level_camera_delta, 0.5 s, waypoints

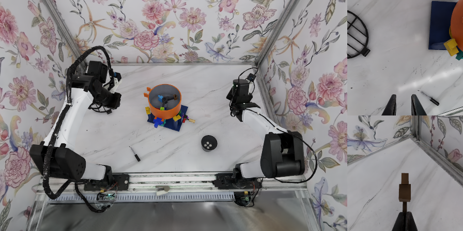R 335 740 565, 35 52 78, 87 12 -48, 4. L -252 681 451, 13 94 31, 95 -3 -32, 19. Camera 903, 0 87 50, 100 0 0

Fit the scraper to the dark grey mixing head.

R348399460535457499496 L458512473497462505499
